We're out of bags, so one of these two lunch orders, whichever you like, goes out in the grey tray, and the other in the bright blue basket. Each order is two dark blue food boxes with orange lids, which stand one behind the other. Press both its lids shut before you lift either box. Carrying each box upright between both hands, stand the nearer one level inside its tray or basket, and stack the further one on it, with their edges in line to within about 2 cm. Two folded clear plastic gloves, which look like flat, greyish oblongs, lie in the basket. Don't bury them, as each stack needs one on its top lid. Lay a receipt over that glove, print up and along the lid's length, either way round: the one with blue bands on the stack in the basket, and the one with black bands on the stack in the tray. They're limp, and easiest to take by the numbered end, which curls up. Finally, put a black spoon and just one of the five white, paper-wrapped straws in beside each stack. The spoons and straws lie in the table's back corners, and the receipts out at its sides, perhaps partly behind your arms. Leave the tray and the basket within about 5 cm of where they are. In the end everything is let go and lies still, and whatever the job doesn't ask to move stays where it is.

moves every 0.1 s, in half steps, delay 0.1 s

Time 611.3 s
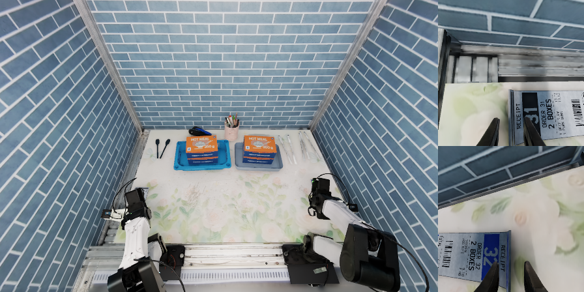C550 R627707324565574515488529405027 L392705315435574519504478598024

R515488498510508486500 L492502492499494504500
R514488495508508486500 L494502492497494503500
R514488495507508487500 L494504490497494503500
R511488497507506489500 L494504490497496503500
R508488500506504491500 L494500490
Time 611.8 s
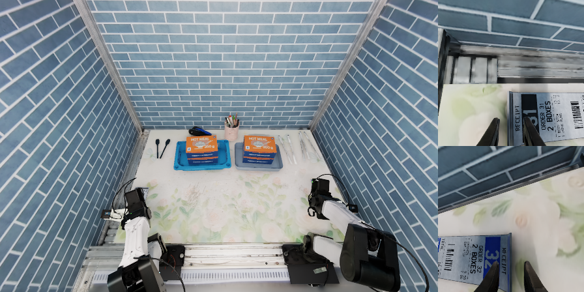C550 R628707324568572515487532406027 L392706315435574519503478597024

R506492500504502493500 L493498494
R504496501 L495496497
L496496499
hold
hold
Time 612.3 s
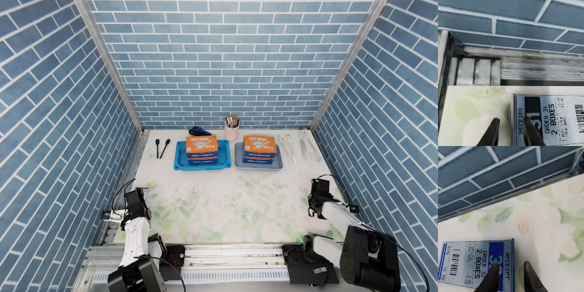C550 R629706324571569516487535407027 L391706314434573517501478598024

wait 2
R501516504 L502516507
R501532511 L505532514498504499500
R503542513 L504542516
R502540515 L504542516
R503526519 L499524518506500502500
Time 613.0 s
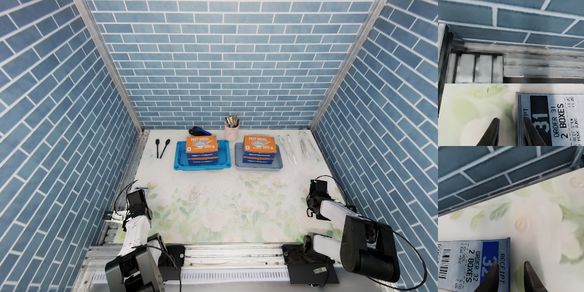C550 R629711324570570514487532406027 L391711314435574514502482598024

R503516519506500500500 L497514520510500503500
R501508513506500502474 L497504518510500503476
R500504508504500501474 L499500512508500502476
R499504504502500501490 L502500509504500501491
R498506501 L503502503
